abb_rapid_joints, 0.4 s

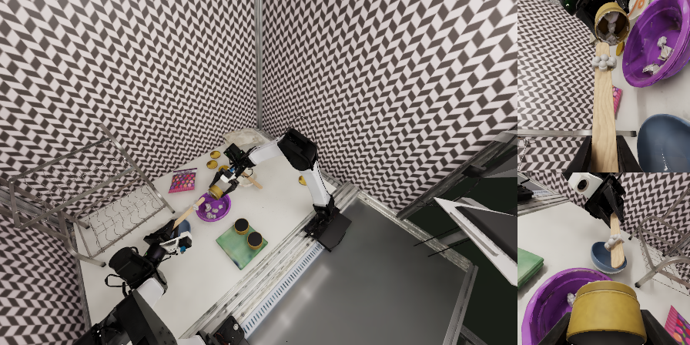R joints 15 121 78 -10 -71 -77, 398 -31 130, -6 96 -27, 89 17 42, 62. L joints 2 95 33 43 55 88, 380 182 143, 58 -79 -19, -37 -4 -93, 19. Camera -33 141 765, 45 -45 -77, -71 -71 0
T_ROB_R: MoveAbsJ [15.3,120.5,78.3,-10.3,-71.0,-77.4], vmax, fine, tool0;
T_ROB_R: g_MoveTo 62.1;
T_ROB_L: MoveAbsJ [1.9,95.2,33.3,43.0,54.7,88.0], vmax, fine, tool0;
T_ROB_L: g_MoveTo 19.5;

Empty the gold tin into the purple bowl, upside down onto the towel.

T_ROB_R: MoveAbsJ [15.3,120.8,78.6,-10.3,-71.0,-77.4], vmax, fine, tool0;
T_ROB_R: g_MoveTo 21.5;
T_ROB_L: MoveAbsJ [1.5,94.9,33.5,42.6,54.2,88.3], vmax, fine, tool0;
T_ROB_L: g_MoveTo 0.0;
